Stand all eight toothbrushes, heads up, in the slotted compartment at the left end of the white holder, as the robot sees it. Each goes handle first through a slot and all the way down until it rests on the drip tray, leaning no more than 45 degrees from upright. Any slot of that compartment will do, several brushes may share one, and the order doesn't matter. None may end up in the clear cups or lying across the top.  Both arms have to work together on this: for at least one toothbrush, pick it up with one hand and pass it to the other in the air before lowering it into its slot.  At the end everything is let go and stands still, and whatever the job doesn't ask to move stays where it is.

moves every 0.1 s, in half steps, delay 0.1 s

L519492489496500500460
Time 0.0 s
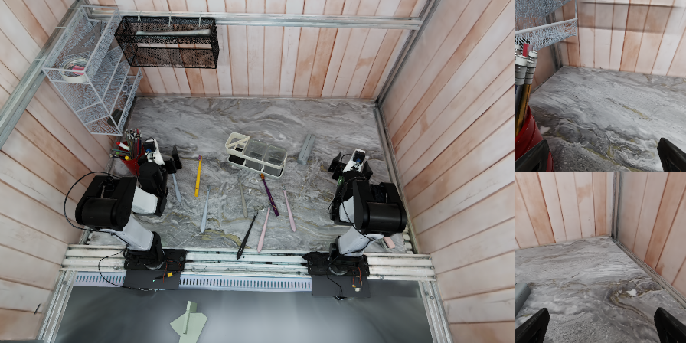C561 R586715385536513592593502464094 L411716395487516598599496514094

L537484480490500499460
L558478467476500497460
L564486459462496494480
L564506455448492495489
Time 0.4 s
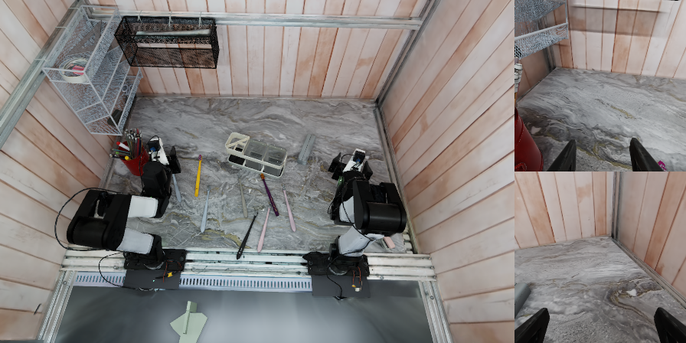C561 R586715385536513592593502464094 L421708392492519598599494509037

L559532447436490497500
L534556450440488503500
L527560445440486505500
L533550440444486505500
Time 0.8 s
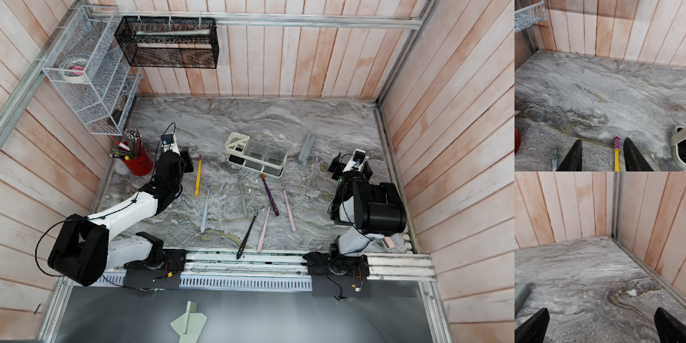C561 R586715385536513592593502464094 L433708387494541591599493510036

L533528448454488502500
L541520448458490502500
L539528444454488504500
L535526448458488504500
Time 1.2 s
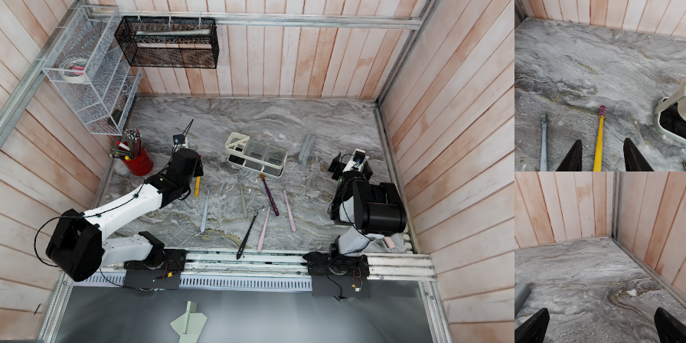C561 R586715385536513592593502464094 L443710380495559581599494511036

L541522446458490502500
L539522442458488502500
L537520446460490504500
L543522444458492502500
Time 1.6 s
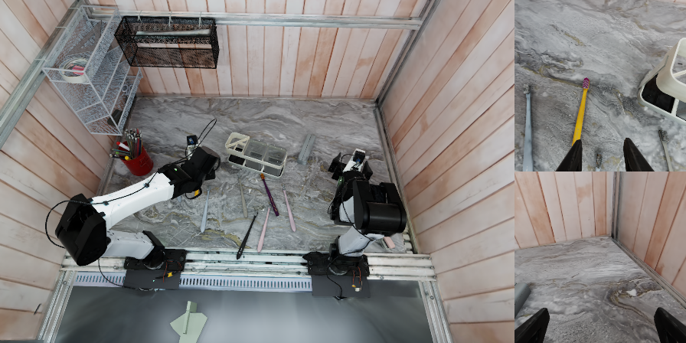C561 R586715385536513592593502464094 L454711374495572569599495513036

L545526440456492502500
L541524444460494502500
L545526442458494502500
L547526440454494502500
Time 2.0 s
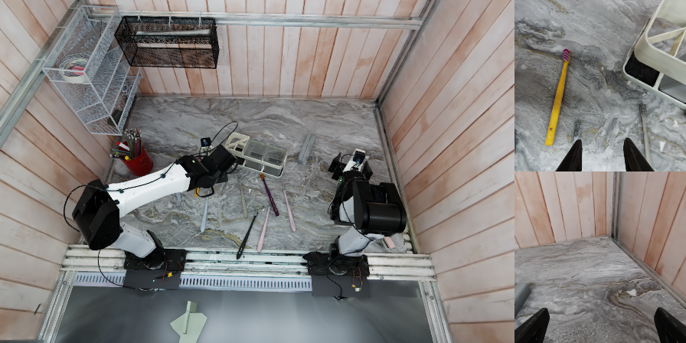C561 R586715385536513592593502464094 L464714368496583555599495515036

L539522446460494502500
L543524442456496502500
L543528438452496502500
L535524446458496502500
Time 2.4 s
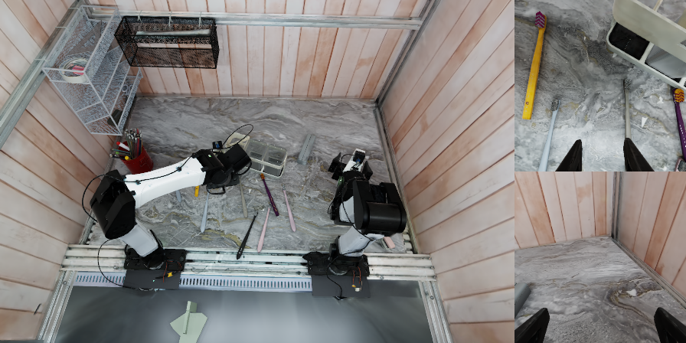C561 R586715385536513592593502464094 L474717362498592539599496516036

L531524446460498502500
L523522447460498504500
L526520453462498504500
L516516461470498506500
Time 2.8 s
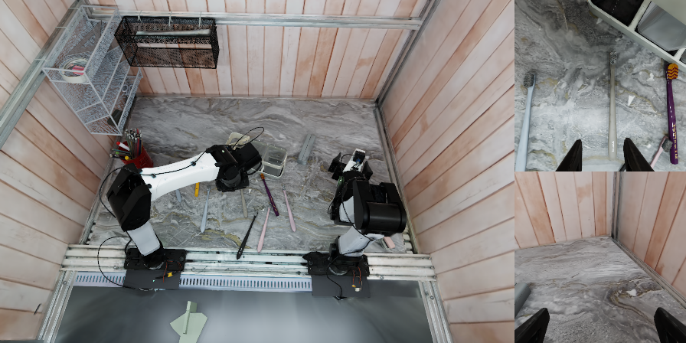C561 R586715385536513592593502464094 L482720358501597524598495517036

L506514462472498507500
L502512464474500507500
L504512468476500507500
L502512468476500507500
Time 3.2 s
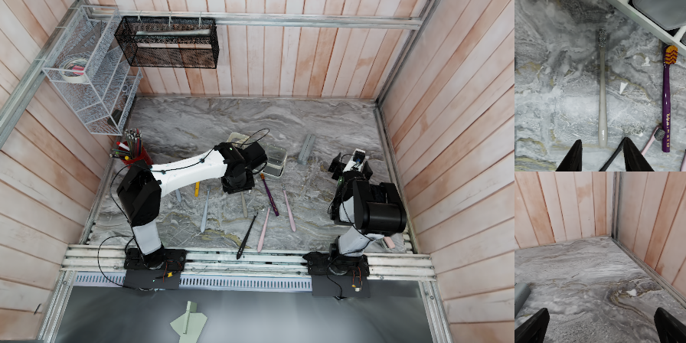C561 R586715385536513592593502464094 L486722355502599514598495517036

L498510470480500507500
L499508472480500507500
L499508472480500509500
L501510474478500509500
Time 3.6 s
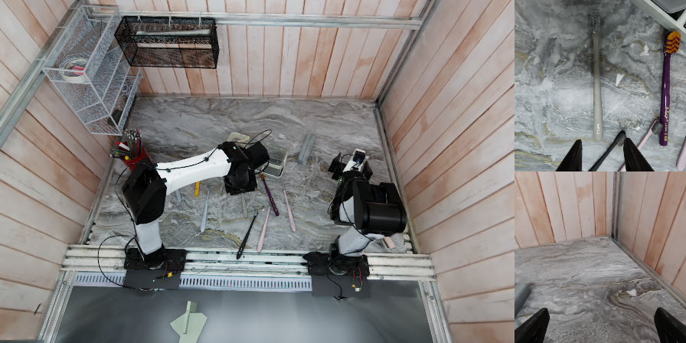C561 R586715385536513592593502464094 L488723353504600508598495517036

L495510476482500509500
L487506477486500509500
L483502479489498511500
L483502481491498510500
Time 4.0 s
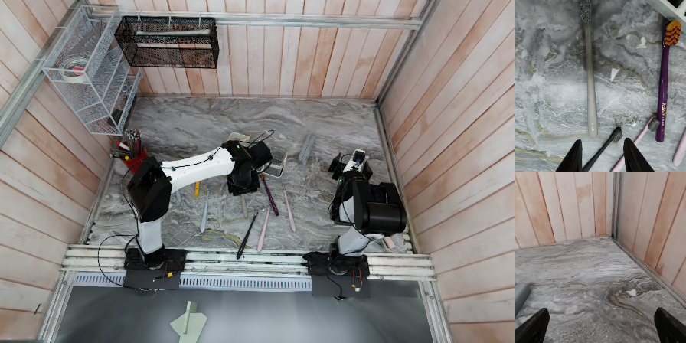C561 R586715385536513592593502464094 L489724353504600504598495517036

L481502483491498510500
L483502485493500510500
L485502487494500508500
L490502491496500506500
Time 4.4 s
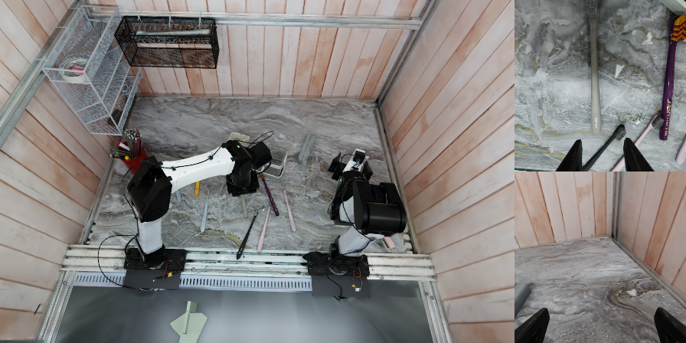C561 R586715385536513592593502464094 L488724351502600502598498517036

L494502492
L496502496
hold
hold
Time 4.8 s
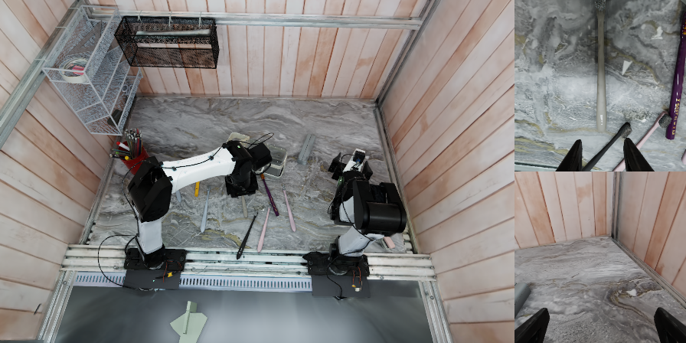C561 R586715385536513592593502464094 L487724350500600500598500518036

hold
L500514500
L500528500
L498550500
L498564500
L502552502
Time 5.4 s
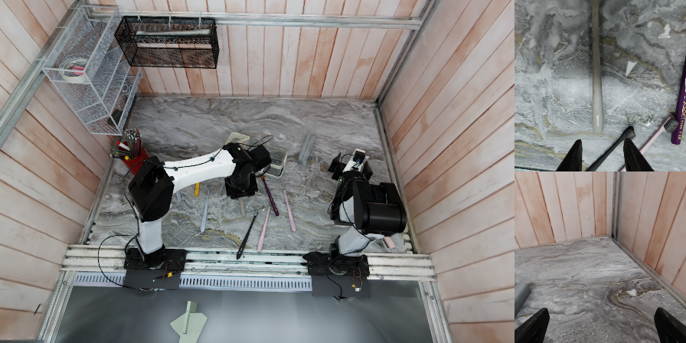C561 R586715385536513592593502464094 L486729349498600499598502517036

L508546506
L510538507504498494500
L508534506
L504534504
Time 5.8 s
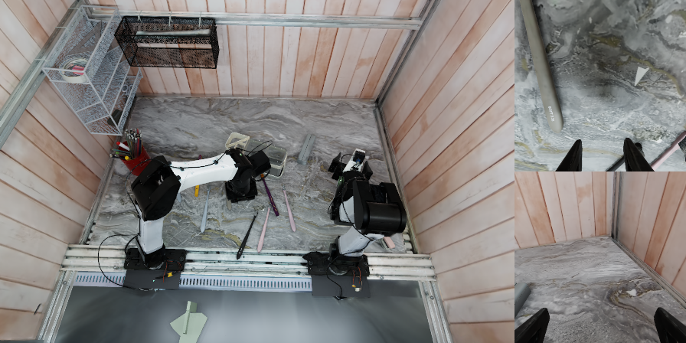C561 R586715385536513592593502464094 L486735350499600499598501518036

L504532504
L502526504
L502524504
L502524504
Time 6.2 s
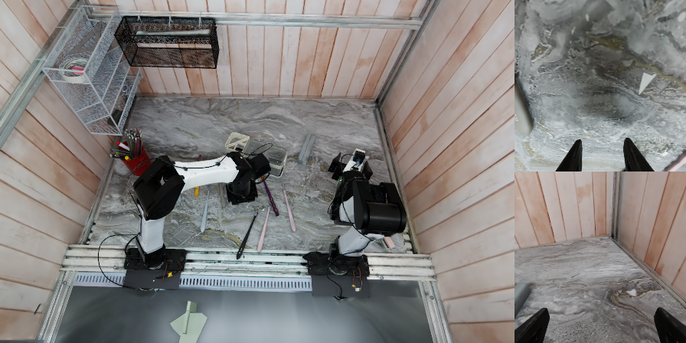C561 R586715385536513592593502464094 L487738350499600500598501518036

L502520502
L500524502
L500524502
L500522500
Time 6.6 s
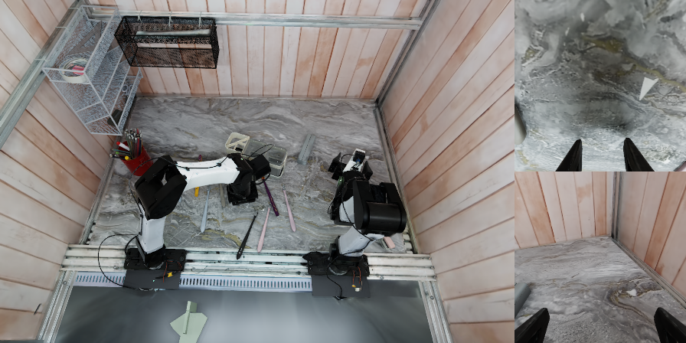C561 R586715385536513592593502464094 L487740350500600500598500518036

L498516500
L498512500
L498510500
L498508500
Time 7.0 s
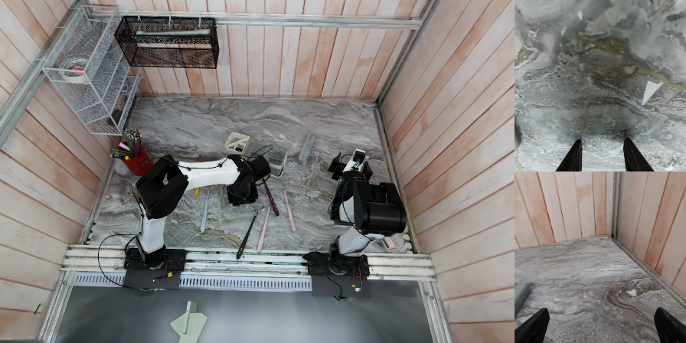C561 R586715385536513592593502464094 L487741350500600500598500518036

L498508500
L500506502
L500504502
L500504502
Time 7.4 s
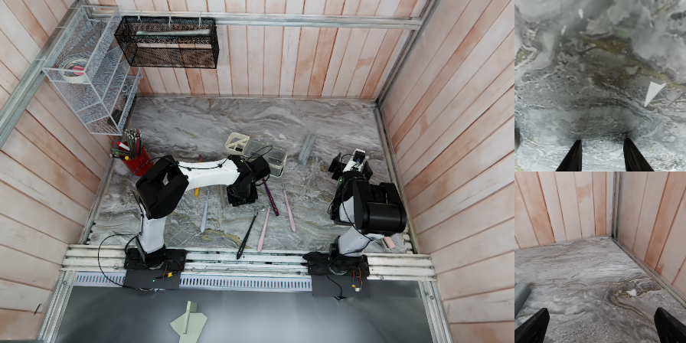C561 R586715385536513592593502464094 L487741350500600500598500518036

L500504502
L500504502
L500504500
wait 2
L498504500
L498504500
L494478500
L492454498
L476418503
L462382504
L441362521
L420362532
L413410530
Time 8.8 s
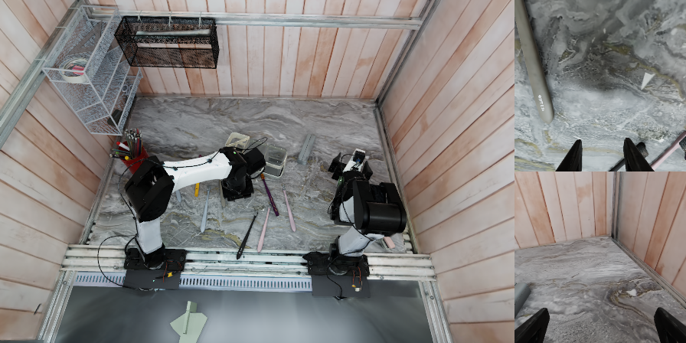C561 R586715385536513592593502464094 L481727353502600502598498521036

L425450520496506506500
L445478513496510506500
L458484508498510504500
L466486506500508502500
